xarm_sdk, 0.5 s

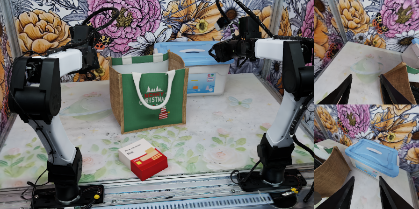R 423 -224 268, 87 36 -35, 42 -90 12, 53. L 391 273 254, 89 16 -44, 22 -97 9, 61. Camera -721 130 717, 86 -10 -50, -11 -99 0
right.set_servo_cartesian([423.4, -224.5, 268.4, 161.5, -68.5, 42.4])
right.set_gripper_position(477)
left.set_servo_cartesian([390.9, 273.0, 253.7, 168.3, -63.5, 23.2])
left.set_gripper_position(552)

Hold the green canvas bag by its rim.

right.set_servo_cartesian([411.4, -150.1, 302.6, 171.4, -61.2, 56.5])
right.set_gripper_position(293)
left.set_servo_cartesian([367.2, 232.8, 288.3, 175.4, -54.3, 25.8])
left.set_gripper_position(465)
